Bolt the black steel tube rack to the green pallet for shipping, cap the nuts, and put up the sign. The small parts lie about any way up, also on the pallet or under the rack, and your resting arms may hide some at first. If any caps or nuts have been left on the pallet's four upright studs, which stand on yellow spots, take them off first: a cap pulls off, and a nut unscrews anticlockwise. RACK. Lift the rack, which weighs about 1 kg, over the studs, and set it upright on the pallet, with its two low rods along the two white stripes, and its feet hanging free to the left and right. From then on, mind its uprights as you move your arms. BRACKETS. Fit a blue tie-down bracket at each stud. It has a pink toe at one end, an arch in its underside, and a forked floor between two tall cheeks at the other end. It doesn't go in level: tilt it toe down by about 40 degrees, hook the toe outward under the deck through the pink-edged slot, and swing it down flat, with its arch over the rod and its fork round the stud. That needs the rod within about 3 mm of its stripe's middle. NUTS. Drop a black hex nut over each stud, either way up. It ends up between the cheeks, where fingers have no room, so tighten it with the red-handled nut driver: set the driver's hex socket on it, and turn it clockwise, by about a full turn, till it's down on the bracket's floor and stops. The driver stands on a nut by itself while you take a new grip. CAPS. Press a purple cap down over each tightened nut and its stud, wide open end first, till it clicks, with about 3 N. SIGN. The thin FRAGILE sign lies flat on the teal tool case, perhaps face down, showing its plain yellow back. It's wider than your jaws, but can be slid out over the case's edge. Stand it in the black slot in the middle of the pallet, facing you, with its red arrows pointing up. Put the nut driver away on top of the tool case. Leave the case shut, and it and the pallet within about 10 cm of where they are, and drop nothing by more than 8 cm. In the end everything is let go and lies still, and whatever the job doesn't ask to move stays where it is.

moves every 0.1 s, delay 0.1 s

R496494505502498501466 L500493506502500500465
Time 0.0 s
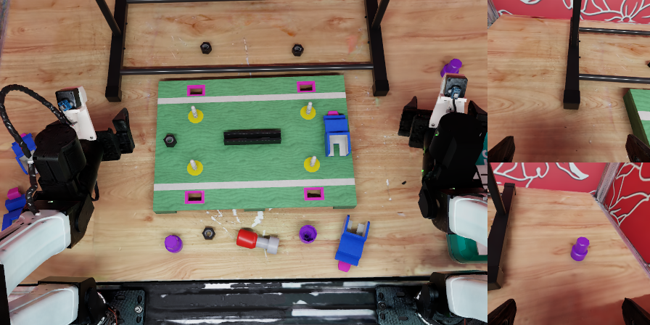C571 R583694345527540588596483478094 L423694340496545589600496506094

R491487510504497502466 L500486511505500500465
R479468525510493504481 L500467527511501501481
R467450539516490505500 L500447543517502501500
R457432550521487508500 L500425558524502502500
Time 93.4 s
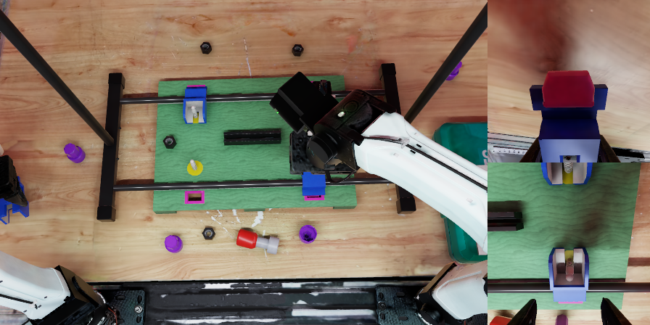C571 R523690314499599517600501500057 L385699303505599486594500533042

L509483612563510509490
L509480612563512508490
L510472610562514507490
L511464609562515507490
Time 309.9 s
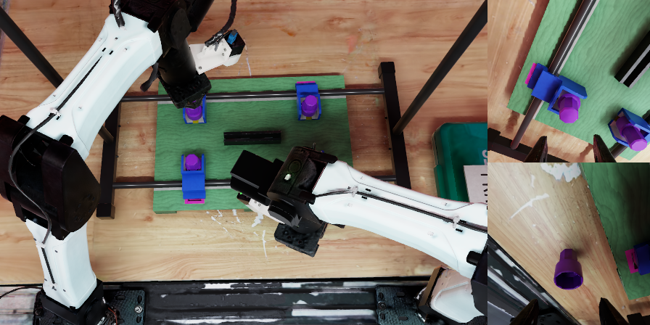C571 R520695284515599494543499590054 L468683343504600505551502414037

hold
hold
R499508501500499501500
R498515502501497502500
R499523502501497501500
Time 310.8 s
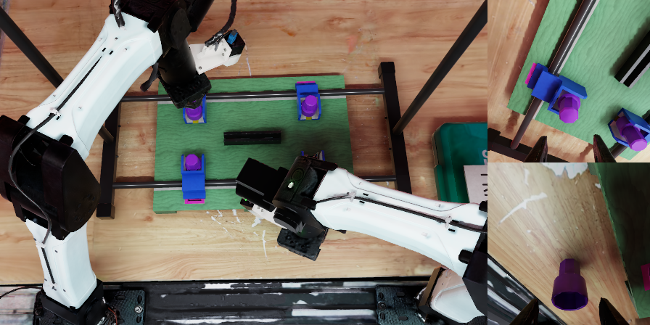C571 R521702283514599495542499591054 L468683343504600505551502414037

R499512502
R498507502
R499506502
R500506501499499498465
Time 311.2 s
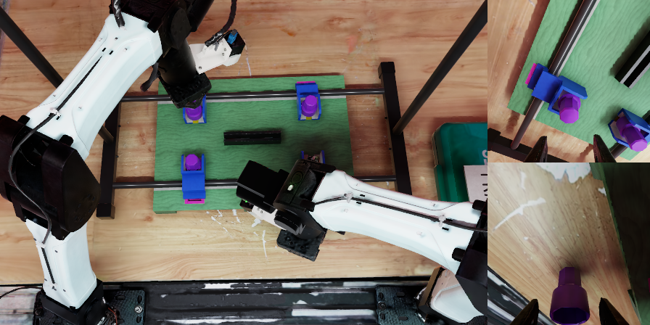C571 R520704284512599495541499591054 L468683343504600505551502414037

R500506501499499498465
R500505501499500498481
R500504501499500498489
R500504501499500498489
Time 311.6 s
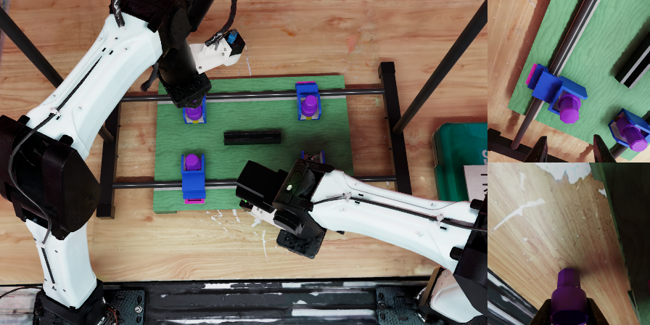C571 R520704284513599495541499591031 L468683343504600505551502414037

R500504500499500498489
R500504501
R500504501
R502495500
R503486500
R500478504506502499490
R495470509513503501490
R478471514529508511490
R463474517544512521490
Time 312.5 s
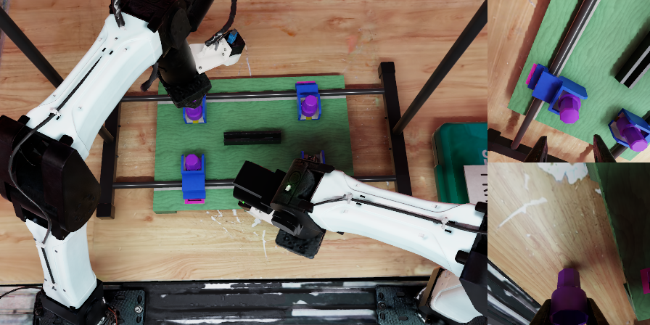C571 R519700284512599502541493591031 L468683343504600505551502414037

R457480513549518531490
R457485510548523539490
R459485509542529547490
R458480507537531555490
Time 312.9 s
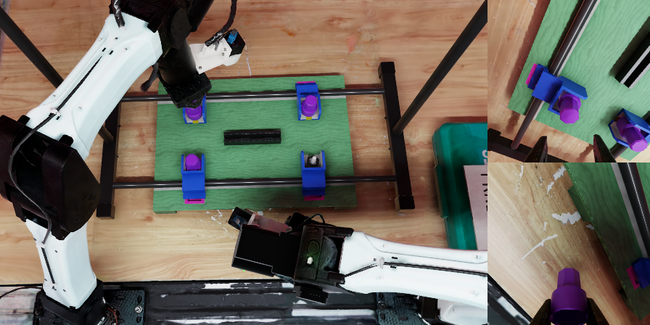C571 R511699280492592537550472582031 L468683343504600505551502414037

R460477504529532561490
R463476501523531564490
R470483499515525557490
R476490497509520549490
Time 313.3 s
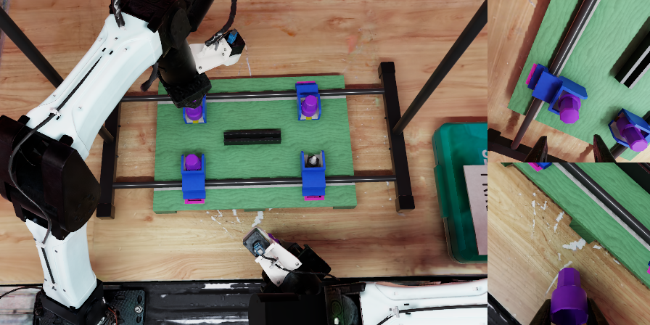C571 R505702276465570562575481563031 L468683343504600505551502414037

R484499502506515533490
R491505505504511520490
R494505507504508513490
R497505507504506509490
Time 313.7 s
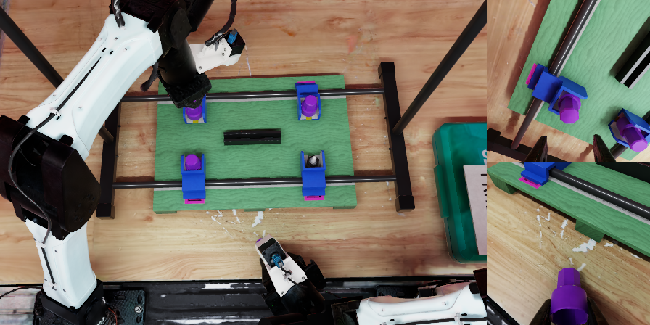C571 R503707275457558569584498554031 L468683343504600505551502414037

R498502505504505507490
R499502503502504504490
R501501502501502502490
R501501502
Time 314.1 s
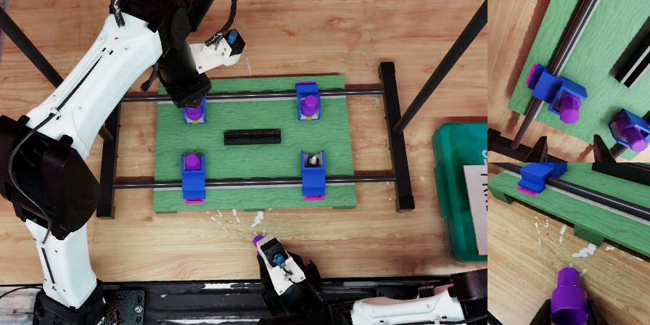C571 R502707276456554572585501552031 L468683343504600505551502414037

R501501501
R501501501
R501501501
R502501501
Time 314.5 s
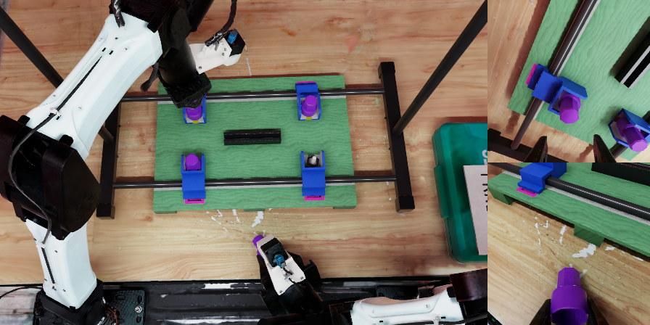C571 R501707276456554572586501552031 L468683343504600505551502414037

R502501501
R502501501
hold
hold
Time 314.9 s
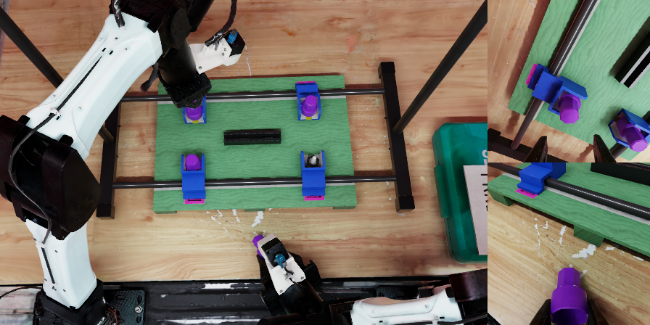C571 R502707276456553572586502551031 L468683343504600505551502414037

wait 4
R501501500500500500521
R501501500500500500521
R500500500500500500515
R495495499
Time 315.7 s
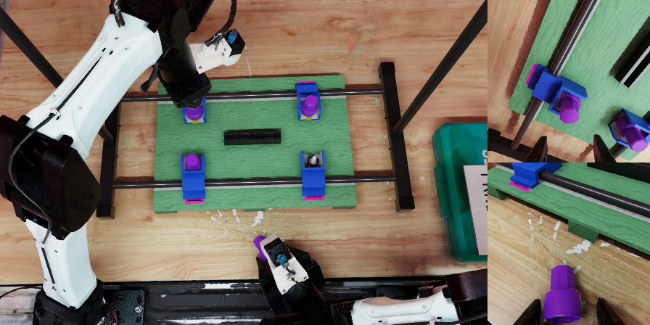C571 R504709277458554573586499551050 L468683343504600505551502414037

R493494499500500504500
R493494499500500504500
R503490496500501500500
R513487493501502496500
R518477487502501494500
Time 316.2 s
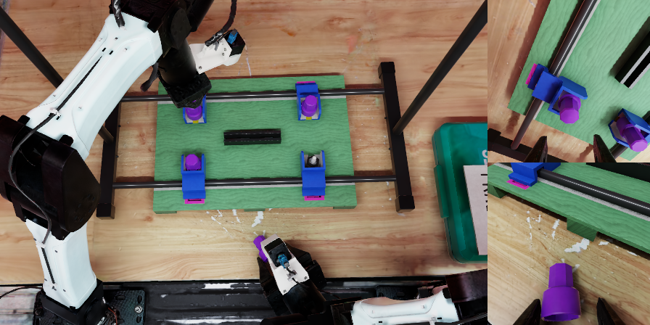C571 R504708275458555572586498551050 L468683343504600505551502414037

R522471484503501494500
R520477487496501487496
R518487491489502479500
R512493498476502469500
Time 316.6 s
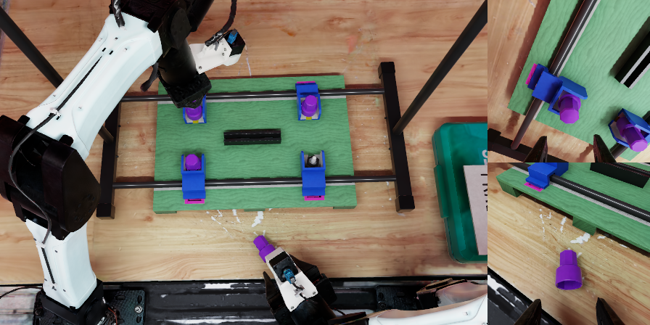C571 R506701269459559569585496553048 L468683343504600505551502414037

R510497501466502461500
R507497504457500461500
R506498500451497464500
R502498502449496474500
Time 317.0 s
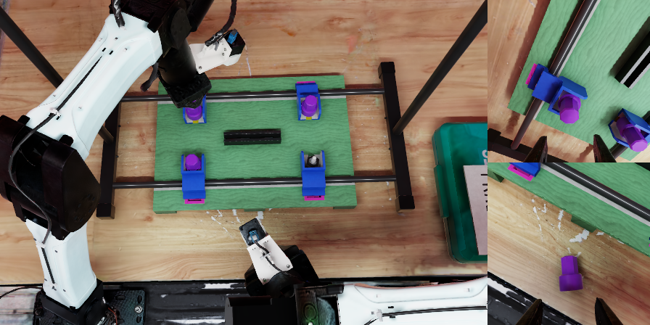C571 R501695275485588544587491548047 L468683343504600505551502414037

R497495503449496483500
R497503504461496490500
R499510504472496494500
R505519496483495495500
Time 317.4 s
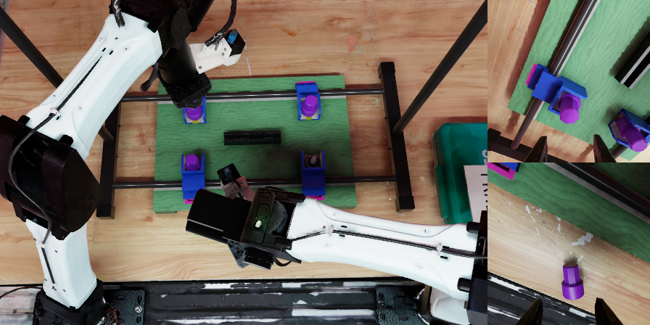C571 R497694283496600509589499546047 L468683343504600505551502414037

R505522492490495496500
R503515493494496498500
R504511495496497498500
R503507496497497499500
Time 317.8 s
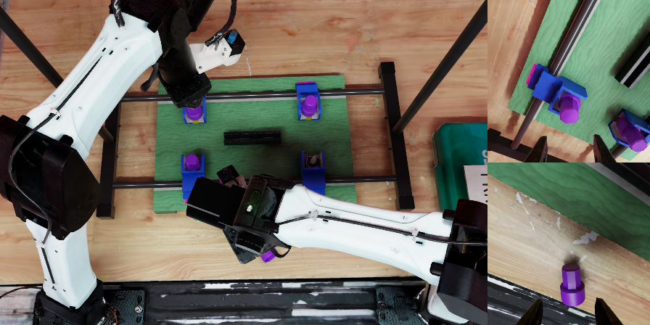C571 R498698281499600503587500549047 L468683343504600505551502414037

R503506497497498499500
R504506497497498498500
R504505497497498498500
R504505497498498498500
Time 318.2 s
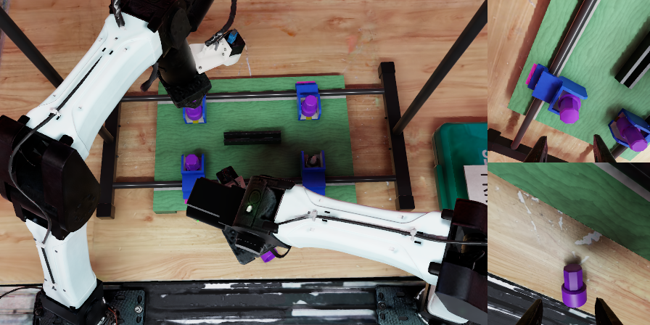C571 R498699281498600501587501550047 L468683343504600505551502414037

R504504498
R503502499
hold
hold
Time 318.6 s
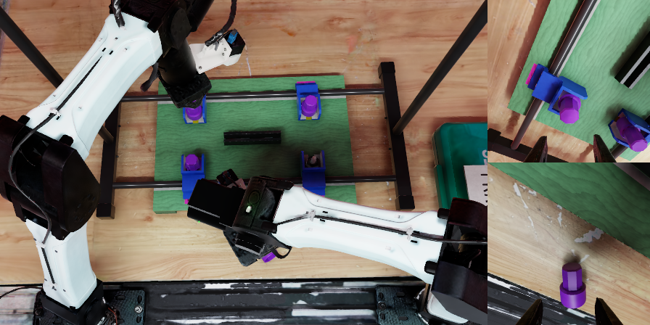C571 R498700280499600500586500551047 L468683343504600505551502414037

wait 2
R499507502500498500500
R498514504500496501500
R498523504501496501500
R497526504501496501500
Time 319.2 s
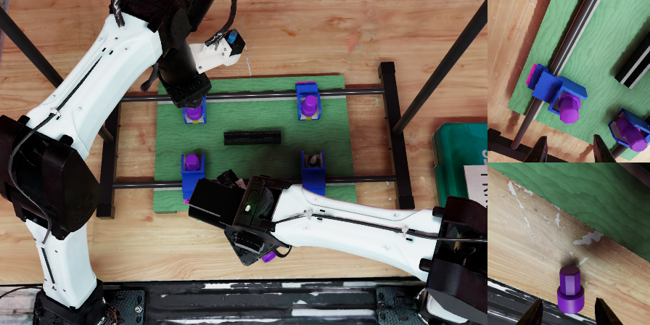C571 R500704281501600499585499553047 L468683343504600505551502414037

R496523503501497502500
R495519503
R495511503501499503500
R494504503
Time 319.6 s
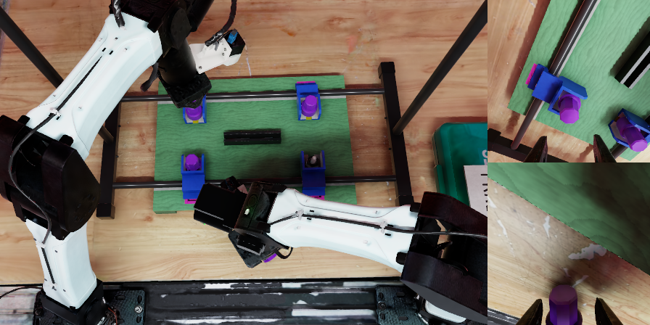C571 R501711281502600499584499555047 L468683343504600505551502414037

R493501502
R494499502
R495499501501500502464
R496499501501500501464
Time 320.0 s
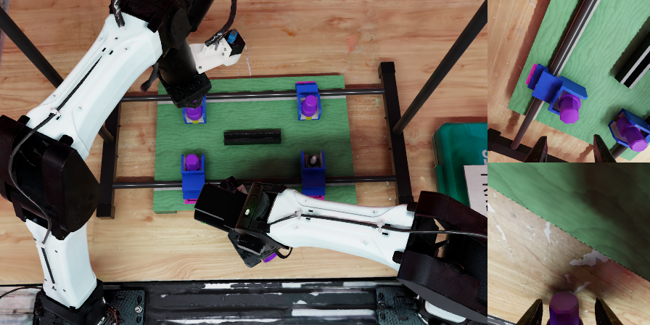C571 R500711281501600499584499555030 L468683343504600505551502414037

R496499501501500501480
R497499501501500501489
R497499501501500501489
R497499501501500501489
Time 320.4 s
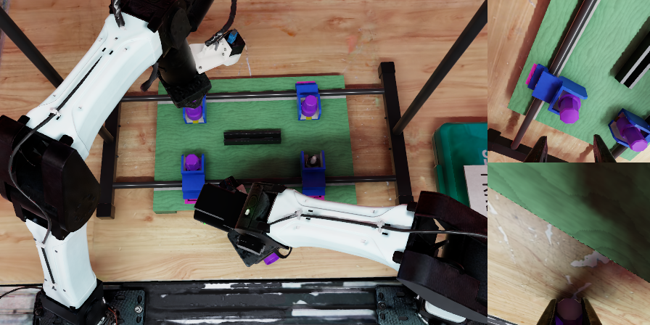C571 R500711281501600499584500555022 L468683343504600505551502414037

R498499501
R498499501
R499490501
R500481502
R497475509509499502490
R496470515518498503490
R493471519530497507490
R488472519539497512490
